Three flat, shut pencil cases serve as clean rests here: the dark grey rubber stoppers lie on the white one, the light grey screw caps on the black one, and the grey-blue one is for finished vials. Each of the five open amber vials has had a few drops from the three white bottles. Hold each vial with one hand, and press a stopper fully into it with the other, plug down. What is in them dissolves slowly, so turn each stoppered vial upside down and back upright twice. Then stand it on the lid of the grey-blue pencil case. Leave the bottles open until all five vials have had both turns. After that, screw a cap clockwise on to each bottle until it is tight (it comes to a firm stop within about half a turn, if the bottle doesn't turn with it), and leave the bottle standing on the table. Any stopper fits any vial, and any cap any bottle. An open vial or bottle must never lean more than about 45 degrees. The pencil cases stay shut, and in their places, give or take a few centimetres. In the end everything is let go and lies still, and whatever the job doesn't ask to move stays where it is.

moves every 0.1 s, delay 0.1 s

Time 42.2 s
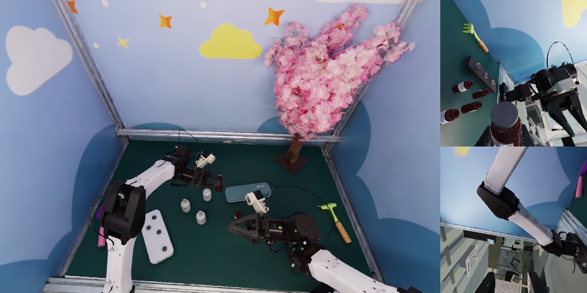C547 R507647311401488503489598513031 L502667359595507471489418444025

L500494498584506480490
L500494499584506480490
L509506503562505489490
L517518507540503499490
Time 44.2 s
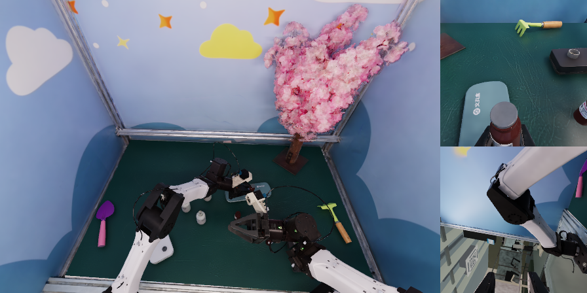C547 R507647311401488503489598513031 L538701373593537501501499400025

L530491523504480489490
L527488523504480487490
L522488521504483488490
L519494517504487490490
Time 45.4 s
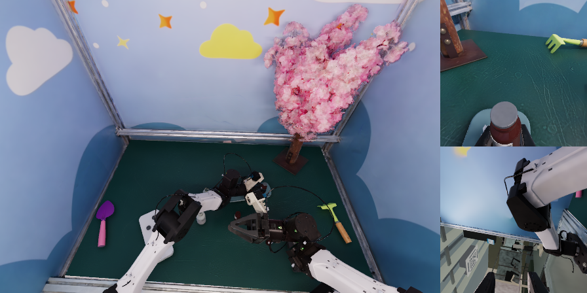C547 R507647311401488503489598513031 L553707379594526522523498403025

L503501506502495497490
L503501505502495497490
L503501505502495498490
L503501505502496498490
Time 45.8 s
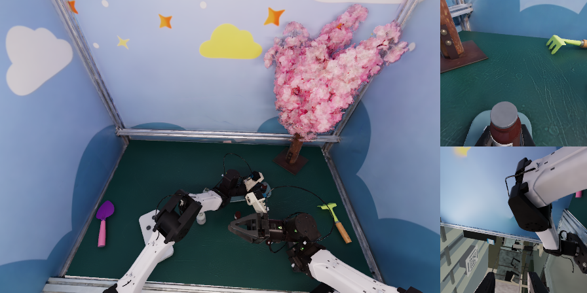C547 R507647311401488503489598513031 L553707379594525522523499403025

L503501505502496498490
L503501505501496498490
L502501503501496498490
L501501502500497499490
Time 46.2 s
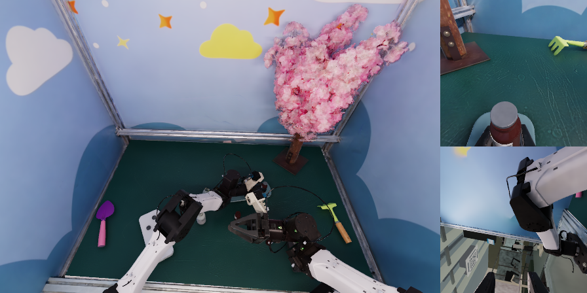C547 R507647311401488503489598513031 L553707380594523524525499403025

hold
hold
hold
hold
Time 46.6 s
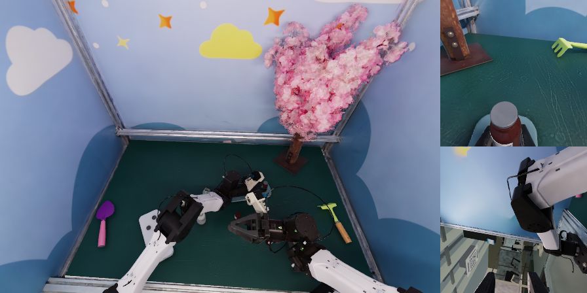C547 R507647311401488503489598513031 L554707381594523526527499404025

hold
L499501499500501500515
L499501499500501500515
L499501499500500500514
L500501499
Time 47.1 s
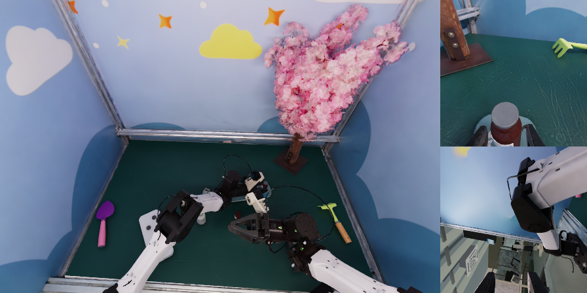C547 R507647311401488503489598513031 L554706381594522526527499404038

L499502499
hold
L493494497
L486488495
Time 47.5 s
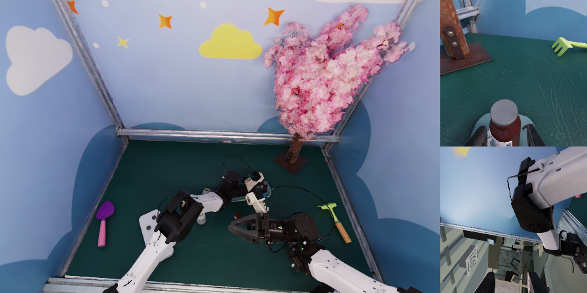C547 R507647311401488503489598513031 L553708380594523526527499404039

L479472494
L475456494501500501500
L471446500502499505500
L470438504505497508500
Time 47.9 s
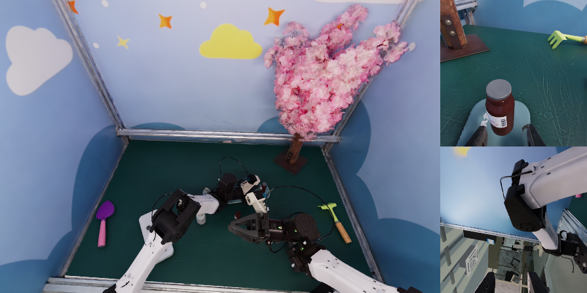C547 R507647311401488503489598513031 L546706377592528526528496404039

L465444503508497515500
L459459500507496521500
L453478495506496525500
L449489491504496528500
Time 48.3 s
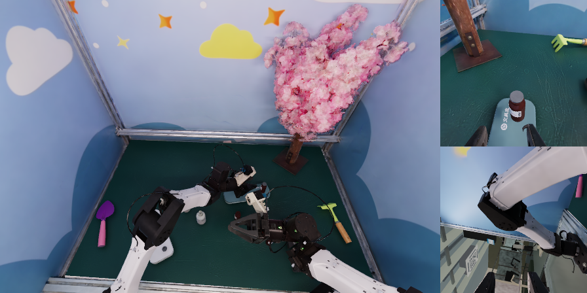C547 R507647311401488503489598513031 L538693378588536530530506405039

L458495491502497523500
L458493488502499522500
L456491484502500522500
L457489483502500521500
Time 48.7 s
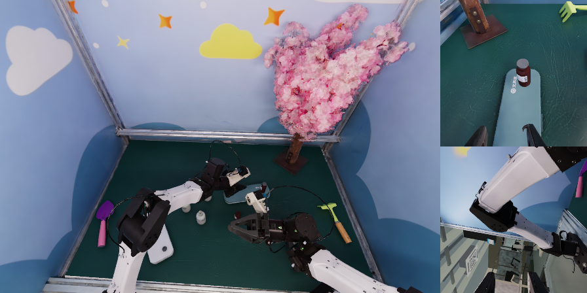C547 R507647311401488503489598513031 L526693376578553533530514406039

L456484481503502520500
L455484478503503521500
L454487476501503521500
L453488473500504521500
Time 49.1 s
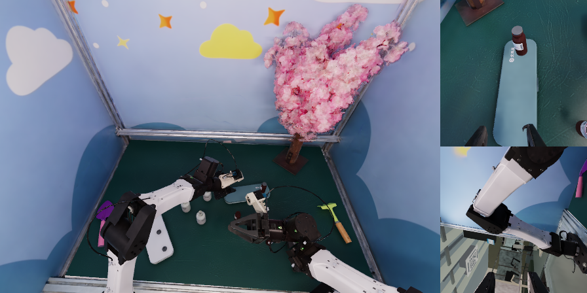C547 R507647311401488503489598513031 L513691371565568533525522406039

L453489470499504520500
L452490467499505520500
L464490475499504515500
L464489474499505515500
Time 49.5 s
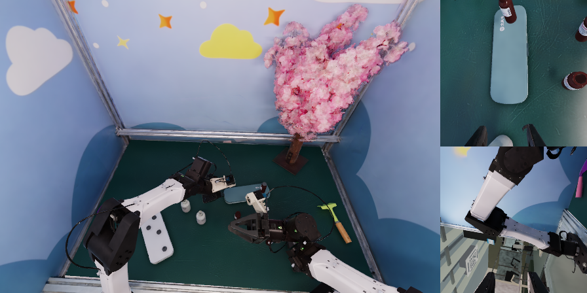C547 R507647311401488503489598513031 L502690365555577531518525405039

L462490471498506516500
L456489465498506517500
L464487471499505514500
L464487469498506514500
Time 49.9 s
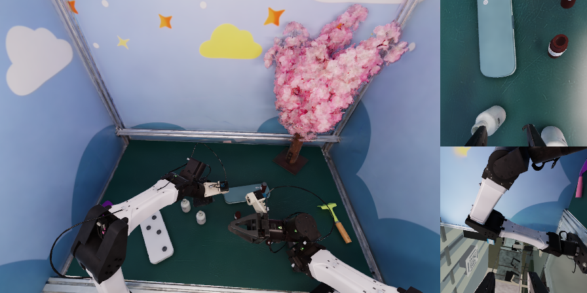C547 R507647311401488503489598513031 L491689357544585527509526404039

L463489467497507515500
L457490461495508516500
L463490467496506513500
L464489465496507513500
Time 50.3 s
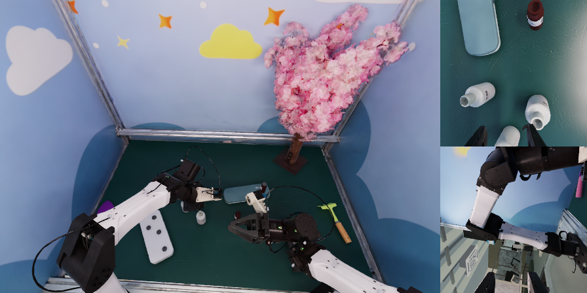C547 R507647311401488503489598513031 L484688351536590524502525403039

L463490462495508514500
L459490457493509515500
L465489464494507512500
L464490462494508512500
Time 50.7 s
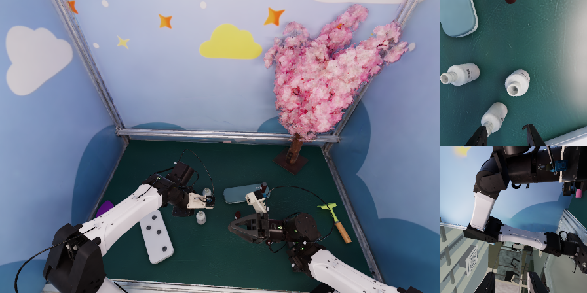C547 R507647311401488503489598513031 L475686344527594519493522403039

L463491458493509513500
L460490453492510514500
L466490460493508512500
L466490459492508512500
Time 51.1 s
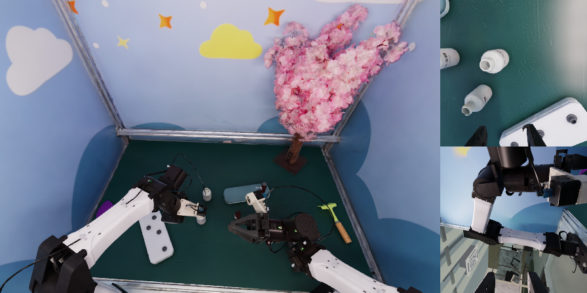C547 R507647311401488503489598513031 L465684335518597514483517403039

L464492456491509512500
L460491450490510513500
L467491458492508511500
L469499458491508510500
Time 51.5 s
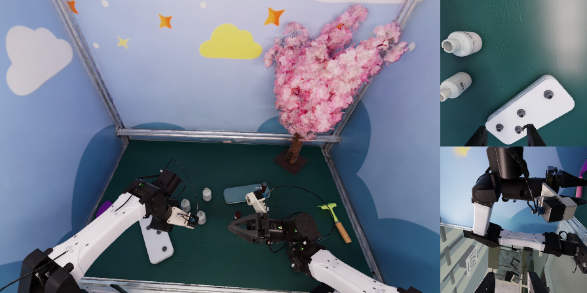C547 R507647311401488503489598513031 L458683327510599508476511404039

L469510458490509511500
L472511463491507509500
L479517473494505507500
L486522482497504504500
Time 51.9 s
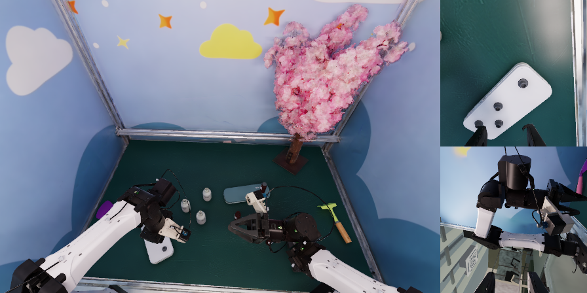C547 R507647311401488503489598513031 L450688318501600501469501405039

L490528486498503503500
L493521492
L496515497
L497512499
